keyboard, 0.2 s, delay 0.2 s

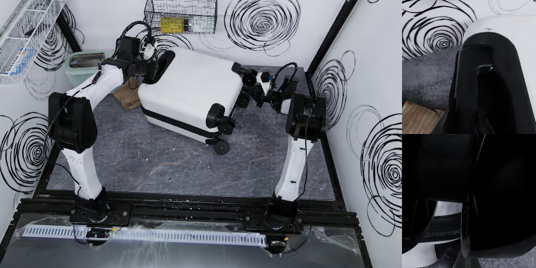R 212 795 700, -88 13 45, 45 -1 89, 1. L -181 692 724, 31 64 70, 91 -1 -40, 29. Camera 894, 1 86 51, 100 -2 0

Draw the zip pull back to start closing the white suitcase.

R> a5 f7 s11 k1 e1 x1 L> a1 x6
